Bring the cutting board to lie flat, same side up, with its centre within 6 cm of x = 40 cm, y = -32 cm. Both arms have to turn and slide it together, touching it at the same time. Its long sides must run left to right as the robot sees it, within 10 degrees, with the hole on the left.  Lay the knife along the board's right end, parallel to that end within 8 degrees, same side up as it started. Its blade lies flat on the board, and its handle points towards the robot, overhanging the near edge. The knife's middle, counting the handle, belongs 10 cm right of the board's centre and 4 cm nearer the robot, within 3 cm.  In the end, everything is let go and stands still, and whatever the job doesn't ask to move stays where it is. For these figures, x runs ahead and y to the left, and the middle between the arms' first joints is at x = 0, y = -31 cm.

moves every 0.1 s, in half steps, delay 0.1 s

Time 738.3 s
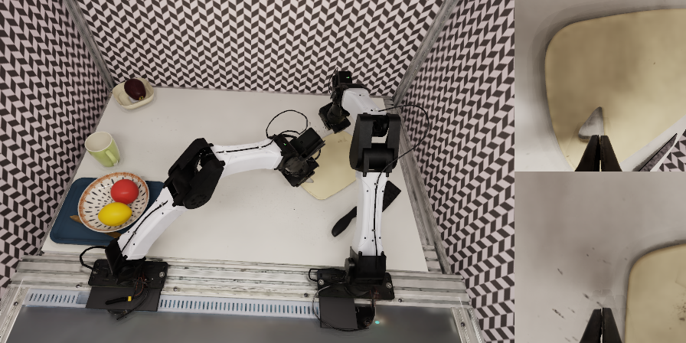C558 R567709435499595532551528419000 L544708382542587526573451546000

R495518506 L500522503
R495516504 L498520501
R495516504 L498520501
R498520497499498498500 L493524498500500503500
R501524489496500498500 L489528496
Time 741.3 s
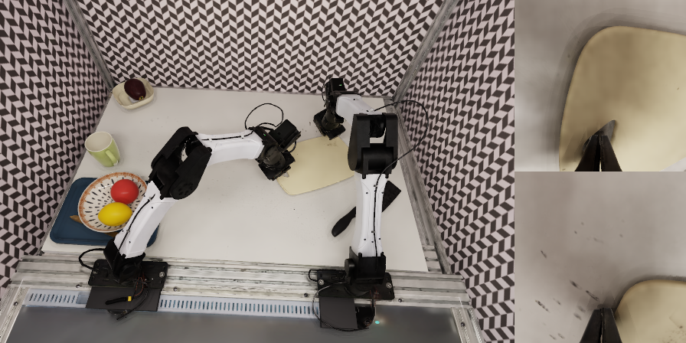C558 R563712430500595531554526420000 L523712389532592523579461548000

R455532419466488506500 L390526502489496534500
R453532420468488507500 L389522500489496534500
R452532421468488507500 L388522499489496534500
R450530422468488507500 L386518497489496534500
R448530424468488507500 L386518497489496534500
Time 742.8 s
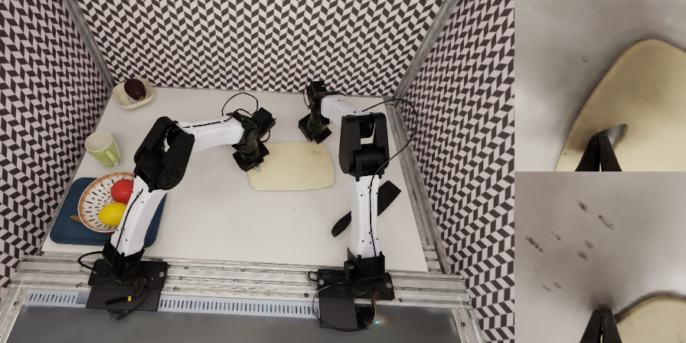C558 R549712423498597524563519425000 L499712394516597515584478550000

R445518439475486507500 L388518483483498533500
R443520440475486507500 L385520483483498533500
R442518441476486506500 L383522479481500535500
R443514446476486506500 L379522478480500536500
R442514449478486504500 L379524475480500536500
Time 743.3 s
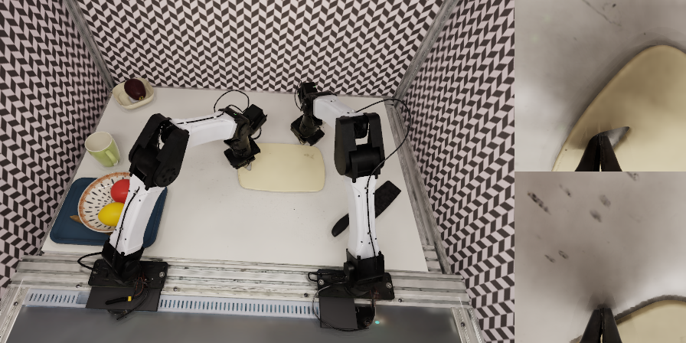C558 R541712419497598520568517428000 L491712395512599512585484551000

R446514453479486506500 L380526472479498534500
R448514459481488505500 L381526471479498534500
R449512464484488505500 L380526469477500533500
R446512466484488505500 L379520468476500534500
R444514467485488504500 L379520465476500534500
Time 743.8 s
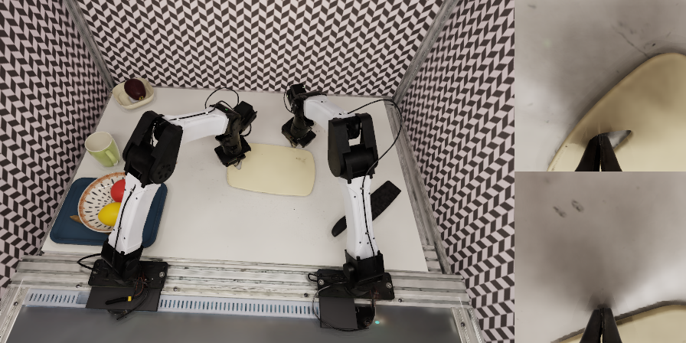C558 R534712416495599516572514432000 L482712396508599508585489551000

R455518472485490504500 L393516464477500533500
R458520472485490504500 L386516464476500534500
R462520471484492502500 L391518463476498531500
R464520473486492501500 L402516465479500529500
R462520471486492501500 L412516465481500528500
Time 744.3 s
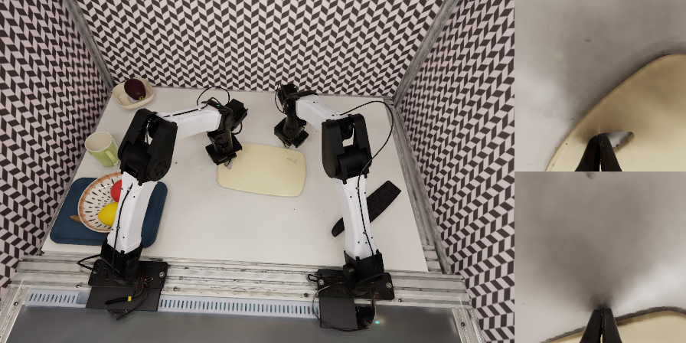C558 R528712416495599515575513435000 L476712396504600504586495551000

R465522471487492503500 L415516465481500525500
R465524471486492501500 L415516465481500525500
R467526470486492501500 L415518465480500523500
R468524472486494501500 L417516465481498525500
R475524471485494504500 L425516465483498523500
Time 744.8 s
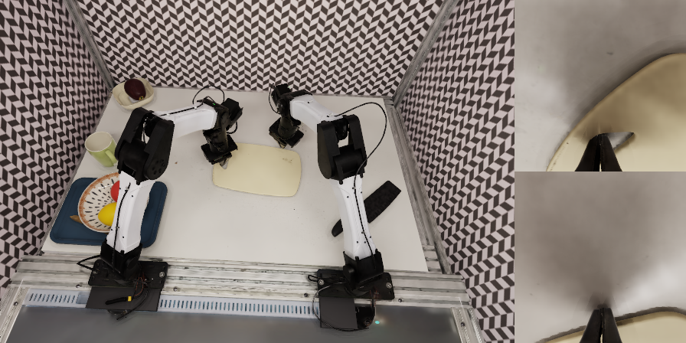C558 R524712416495599514577513437000 L472712396503600502586497550000

R481526472485496504500 L430514466483498523500
R484526472485496504500 L433512466484498522500
R484528472485496504500 L436512466484498522500
R500500500500500500500 L500500500500500500500
hold
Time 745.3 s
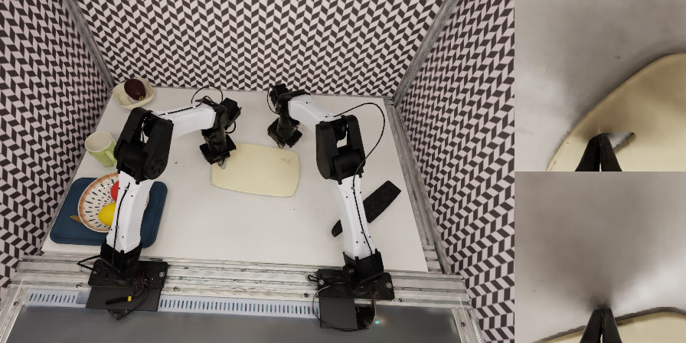C558 R524712415495599514577513438000 L471712396502600501586497551000

hold
R499502496 L493500501
R498502494 L492500499
R498502494 L493500501
R498502494 L494500499
R498502494
R499502496
R499502496
R499502496
R499502496
R501488504 L497486500
R501474512 L497472500
R510450503 L497456500503502500500
R519426488502500499500 L496442501507506499500
R530412467505502496500 L496440501514510499500
R542396453509504493500 L494434502522514498500
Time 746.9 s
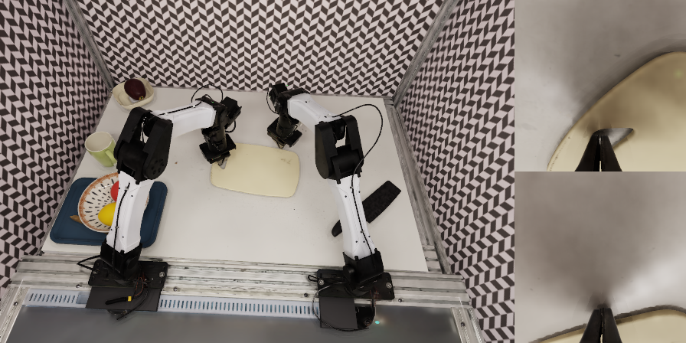C558 R524712414496599511577510437000 L471711396502600501587498550000

R551386445513506490500 L492432503527518499500
R539398475517506492500 L492446506524514499500
R543414477519506492500 L496452511524514499500
R551428468520508490500 L497454510524516499500
R562434449517510487500 L496450508529518498500
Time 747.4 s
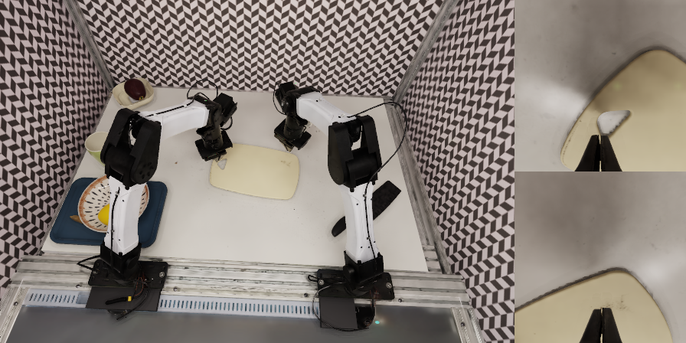C558 R531702400501600509577505436000 L468705395503599510590493542000

R547428476521508491500 L499450508526514498500
R547428482527508492500 L499446511528516496500
R552436475525508490500 L501448514528516496500
R563442457521510488500 L497448510529518498500
R550442476521508491500 L497452510526514498500
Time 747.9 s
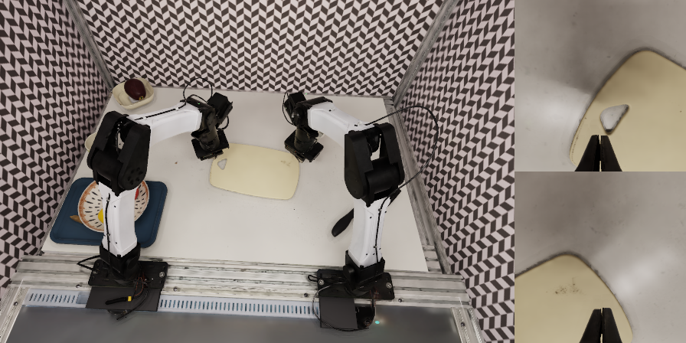C558 R540698387508599510575501433000 L467701395505598519593489534000

R550446476524508492500 L497450512528516496500
R554452471524508489500 L495450514530516497500
R561456455523508487500 L491448512530518497500
R550454474523508490500 L494450515528514496500
R549456475523508490500 L493448518529514495500
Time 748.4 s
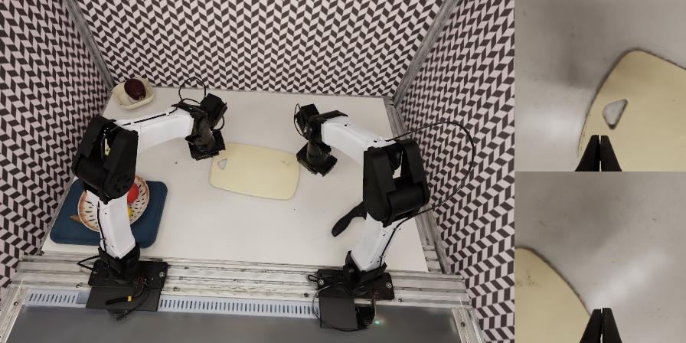C558 R548696377513598513573499431000 L465697394508596528596485524000

R554464471521508488500 L492450516530514497500
R562470452520510487500 L485450514532516498500
R552466470521508488500 L489452519529512498500
R549468472521508488500 L487450523530512497500
R552472470521508488500 L486450521532514495500
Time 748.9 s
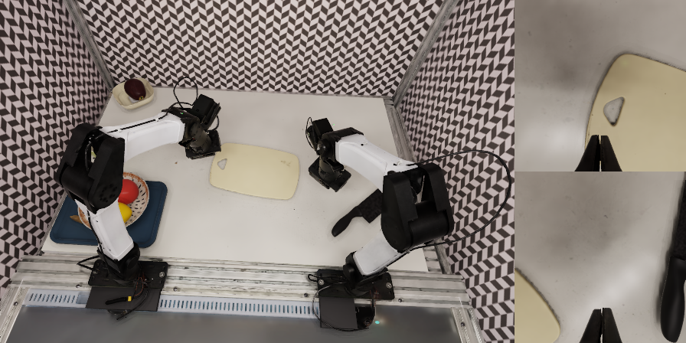C558 R556695366518597516570498429000 L464694394512592536597482514000

R562480452519510485500 L482450516532516495500
R551476468519508488500 L488450517529512495500
R546478474520508487500 L493448521531514494500
R544482478519506488500 L495452519529514492500
R546486472516508488500 L491454515528514494500
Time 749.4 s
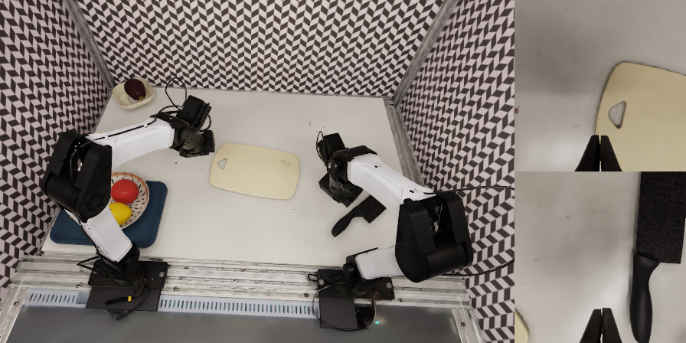C558 R564697355523595519568498427000 L460691395515588545598481505000

R542482480517506489500 L494452515527514492500
R533480490517504489500 L499452516525512493500
R529482495515504491500 L501454514524512492500
R526484498514502492500 L500456513522512493500
R526484500514502492500 L497458512522510493500
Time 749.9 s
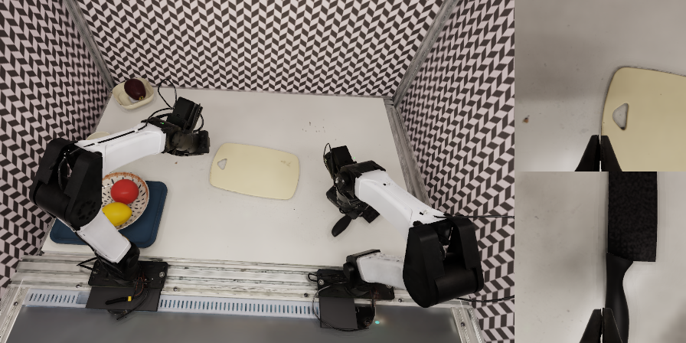C558 R569698349527594520565497424000 L458689396518584551598480497000

R524484502514502492500 L497458512522510493500
R521482504515502491500 L500458513522510493500
R521482504515502491500 L500458513522510493500
R522482506514502492500 L501456512522510493500
R517480509515500493500 L503458510519508492500
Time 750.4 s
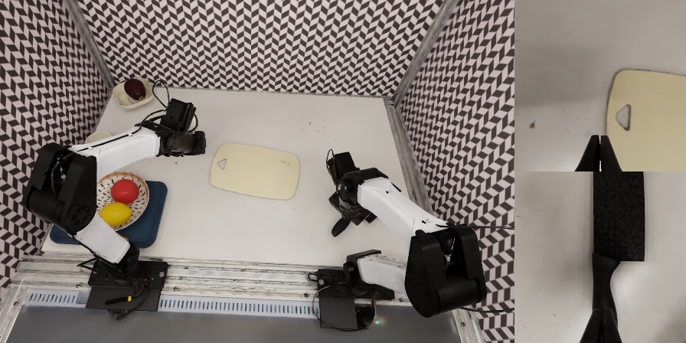C558 R571700345529594520564496424000 L456687396521582554598481492000

R514478515515500493500 L504460512517506492500
R512478516514500495500 L506464511517504492500
R511476517514500495500 L506466511515502493500
R511476517512500493500 L505466509515502493500
R511476517512500493500 L506464511515502493500
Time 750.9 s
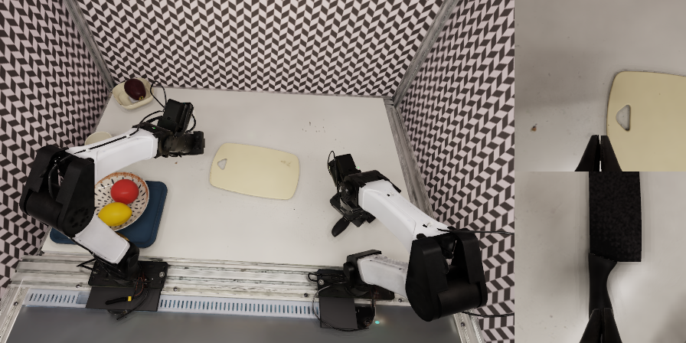C558 R572700345530593520564497423000 L456687396522580556597480490000

R509478515511500494500 L506468508512502493500
R505484514509500495500 L505480506508502497500
R503488510506500498500 L502494503
R502492509
R499494508
